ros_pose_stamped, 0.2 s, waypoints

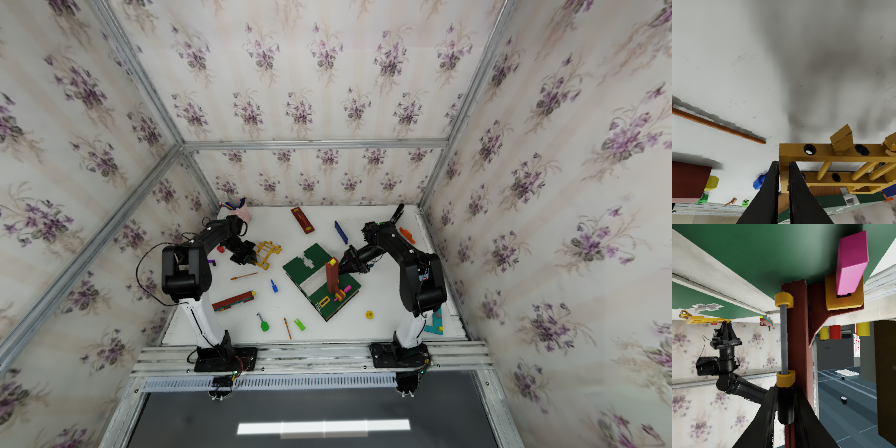R 254 -92 170, -29 84 -46, -95 -32 2, 14. L 363 281 52, -2 -29 -96, 86 -49 13, 7. Camera -128 -71 883, 65 -1 -76, -2 -100 0
right_pose: {position: {x: 0.2537, y: -0.0924, z: 0.1698}, orientation: {x: -0.690, y: 0.501, z: 0.429, w: 0.297}}
right_gripper: {position: 0.0139}
left_pose: {position: {x: 0.3627, y: 0.2811, z: 0.0518}, orientation: {x: 0.860, y: 0.489, z: -0.081, w: 0.121}}
left_gripper: {position: 0.0075}

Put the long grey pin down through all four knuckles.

right_pose: {position: {x: 0.2549, y: -0.0920, z: 0.1726}, orientation: {x: -0.690, y: 0.500, z: 0.428, w: 0.300}}
right_gripper: {position: 0.0000}
left_pose: {position: {x: 0.3620, y: 0.2805, z: 0.0515}, orientation: {x: 0.862, y: 0.487, z: -0.081, w: 0.120}}
left_gripper: {position: 0.0000}
